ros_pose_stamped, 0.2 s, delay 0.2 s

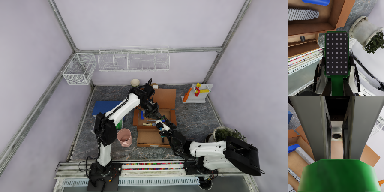R 256 -70 188, 95 31 -5, 27 -74 61, 33. L 249 -48 217, -34 -67 -66, 28 -74 61, 15. Camera -115 52 888, 63 0 -77, -1 -100 -1
right_pose: {position: {x: 0.2557, y: -0.0695, z: 0.1877}, orientation: {x: 0.639, y: 0.339, z: 0.680, w: 0.118}}
right_gripper: {position: 0.0331}
left_pose: {position: {x: 0.2486, y: -0.0478, z: 0.2172}, orientation: {x: 0.908, y: 0.069, z: -0.214, w: 0.354}}
left_gripper: {position: 0.0151}

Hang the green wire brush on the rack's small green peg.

right_pose: {position: {x: 0.2558, y: -0.0694, z: 0.1881}, orientation: {x: 0.640, y: 0.340, z: 0.679, w: 0.119}}
right_gripper: {position: 0.0000}
left_pose: {position: {x: 0.2486, y: -0.0480, z: 0.2174}, orientation: {x: 0.908, y: 0.073, z: -0.212, w: 0.355}}
left_gripper: {position: 0.0297}
